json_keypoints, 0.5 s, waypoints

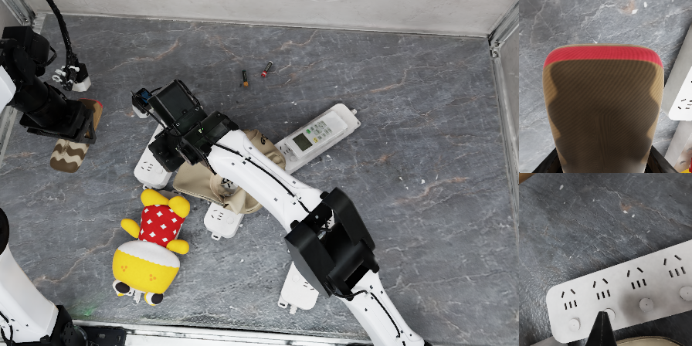R 387 169 71, 22 55 -81, 80 -58 -17, 0. L 386 339 103, -2 -10 -100, -17 -98 10, 62. Camera 60 -44 841, 34 2 -94, 6 -100 0
{"right": {"points": [360.1, 103.9, 167.5, 378.6, 175.2, 72.3, 394.6, 163.7, 68.9]}, "left": {"points": [388.0, 350.8, 222.9, 379.2, 299.0, 107.4, 393.2, 379.3, 99.4]}}

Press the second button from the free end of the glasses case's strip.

{"right": {"points": [358.8, 103.6, 138.5, 374.1, 171.5, 40.3, 390.0, 159.9, 36.7]}, "left": {"points": [387.8, 350.8, 222.7, 379.5, 301.9, 107.0, 392.5, 376.4, 99.6]}}
